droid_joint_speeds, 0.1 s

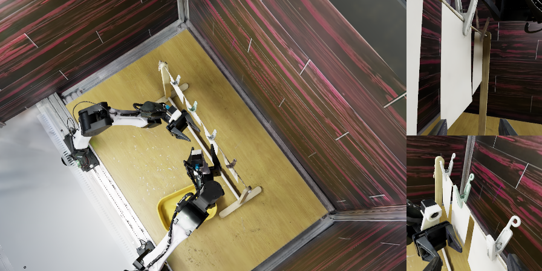R joints 13 96 118 -37 -44 -22, 398 -85 471, 51 84 -20, 86 -48 19, 58. L joints -20 117 70 80 52 -29, 420 10 313, 21 -92 34, -98 -22 3, 46. Camera 261 -276 1675, 13 19 -97, 82 -58 0

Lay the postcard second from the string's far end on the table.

[0.00, 0.01, 0.01, -0.01, 0.00, 0.00, 0.36, 0.01, 0.02, 0.00, 0.04, 0.01, -0.04, 0.49]
